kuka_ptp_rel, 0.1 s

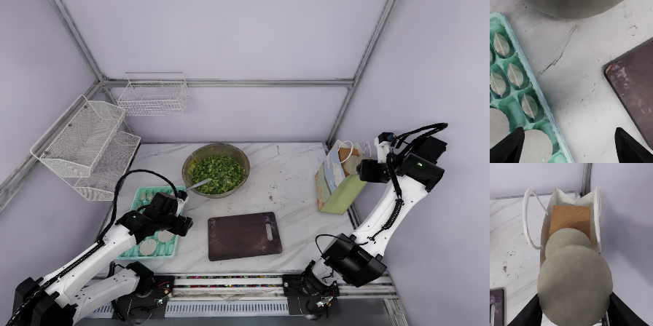R joints -46 83 105 -76 -27 -33, 283 -477 338, 69 -5 -72, -7 -100 0, 61. L joints -29 56 39 -45 -3 -4, 214 190 104, 44 -20 -88, -42 -91 0, 84. Camera -131 -60 876, 64 -1 -77, -1 -100 0

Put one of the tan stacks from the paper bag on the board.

R: PTP_REL {A1 -0.01, A2 0.07, A3 0.05, A4 -0.01, A5 -0.02, A6 -0.02}
R: GRIP(60.2)
L: GRIP(84.4)
